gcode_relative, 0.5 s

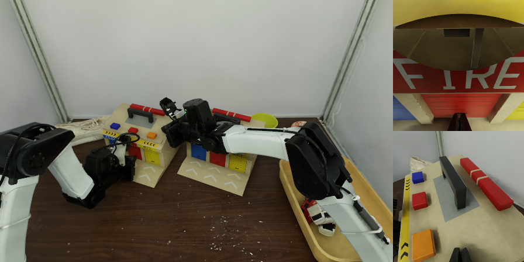R 482 109 148, 61 70 -37, 75 -66 0, 0. L 466 231 27, 88 -35 -32, -37 -93 -1, 0. Camera -177 16 669, 78 -1 -63, -1 -100 0

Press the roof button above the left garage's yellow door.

T1 G91 G1 X3.3 Y-2.7 Z35.9 A-0.3 B0.4 C-0.1 S0.0
T2 G91 G1 X-37.1 Y14.6 Z42.0 A0.1 B0.1 C0.0 S0.0
